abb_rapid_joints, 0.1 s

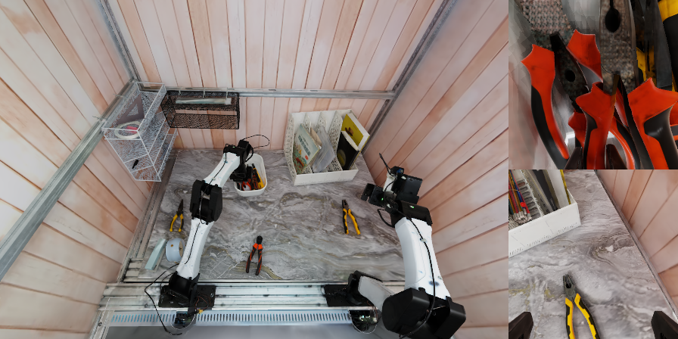R joints -19 62 58 -39 2 2, 303 -417 225, 68 -27 -68, -37 -93 0, 89. L joints -20 144 135 -71 4 -18, 489 111 50, 14 -12 -98, -5 -99 12, 15. Camera -121 73 892, 63 -1 -78, -1 -100 1
T_ROB_R: MoveAbsJ [-19.3,61.9,58.5,-38.6,2.2,1.6], vmax, fine, tool0;
T_ROB_R: g_MoveTo 89.5;
T_ROB_L: MoveAbsJ [-20.3,143.7,135.0,-71.2,4.4,-17.7], vmax, fine, tool0;
T_ROB_L: g_MoveTo 15.1;

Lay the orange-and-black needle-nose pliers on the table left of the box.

T_ROB_R: g_MoveTo 89.6;
T_ROB_L: MoveAbsJ [-21.0,138.4,142.9,-78.7,2.4,-18.4], vmax, fine, tool0;
T_ROB_L: g_MoveTo 0.0;
